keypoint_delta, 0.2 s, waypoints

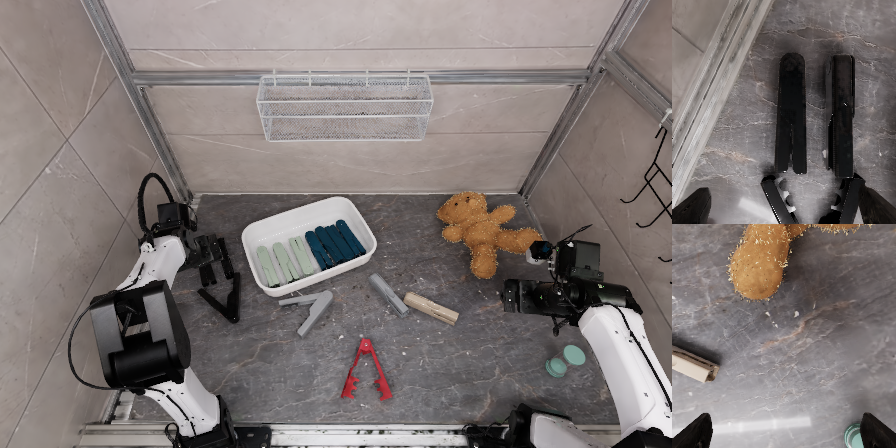R 418 712 375, 4 88 48, 100 0 -8, 91. L -369 759 510, -20 89 42, 91 0 42, 90. Camera 879, 0 77 64, 100 1 0

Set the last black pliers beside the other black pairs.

R500500500500500500500500499 L502497498503501500495499496
